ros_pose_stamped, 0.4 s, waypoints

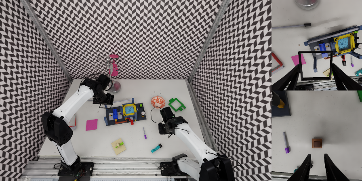R 213 -243 75, 26 3 -96, 9 -100 -1, 36. L 361 146 175, 21 -5 -98, -9 -100 3, 78. Camera -107 -60 880, 63 0 -77, 0 -100 -1
right_pose: {position: {x: 0.2126, y: -0.2430, z: 0.0747}, orientation: {x: -0.990, y: -0.043, z: -0.133, w: 0.011}}
right_gripper: {position: 0.0357}
left_pose: {position: {x: 0.3609, y: 0.1463, z: 0.1751}, orientation: {x: 0.993, y: -0.046, z: 0.106, w: 0.020}}
left_gripper: {position: 0.0783}

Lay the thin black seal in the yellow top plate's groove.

right_pose: {position: {x: 0.2125, y: -0.2433, z: 0.0745}, orientation: {x: -0.990, y: -0.043, z: -0.133, w: 0.011}}
right_gripper: {position: 0.0367}
left_pose: {position: {x: 0.3782, y: 0.0148, z: 0.1199}, orientation: {x: 0.990, y: 0.068, z: 0.125, w: -0.008}}
left_gripper: {position: 0.0678}
